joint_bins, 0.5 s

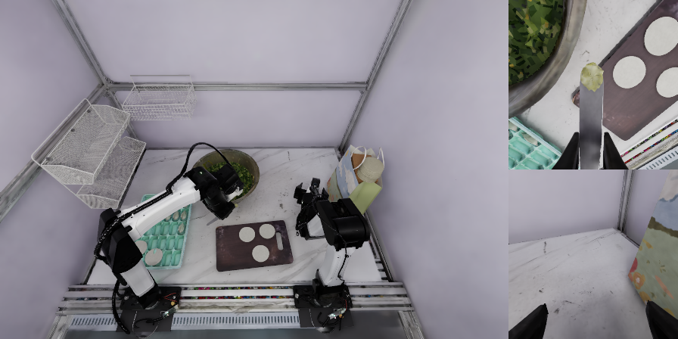R joints 6 105 24 68 25 4, 412 -328 83, 92 -33 -19, -33 -94 2, 93. L joints -45 100 93 -74 0 -3, 250 49 158, 10 -12 -99, -67 -74 2, 19. Camera -131 -60 876, 64 -1 -77, -1 -100 0

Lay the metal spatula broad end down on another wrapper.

128 128 128 128 128 128 255 97 109 75 177 115 98 40
